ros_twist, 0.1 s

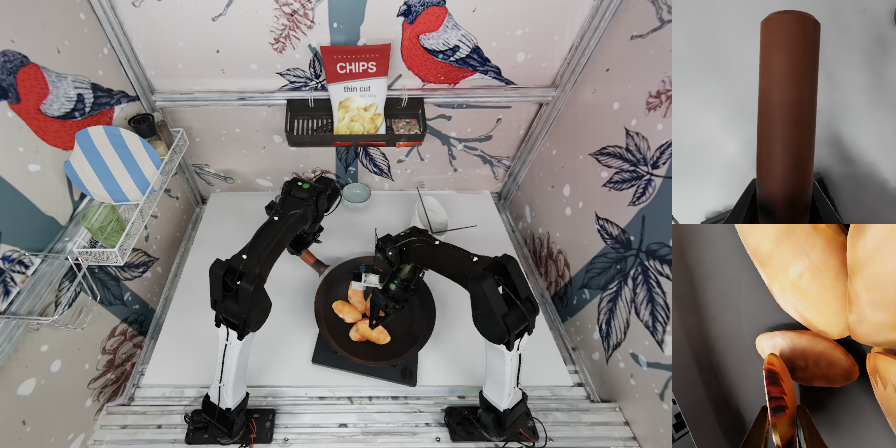R 204 -42 107, -56 47 -68, 44 -53 -72, 17. L 391 162 182, 20 29 -94, 80 -60 -2, 31. Camera -119 51 884, 64 0 -77, -1 -100 -1

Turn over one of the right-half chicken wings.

right_twist: {linear: {x: 0.019, y: -0.020, z: 0.003}, angular: {x: -0.15, y: -0.10, z: 0.08}}
right_gripper: {position: 0.022}
left_twist: {linear: {x: 0.000, y: 0.000, z: 0.000}, angular: {x: 0.00, y: 0.00, z: 0.00}}
left_gripper: {position: 0.025}
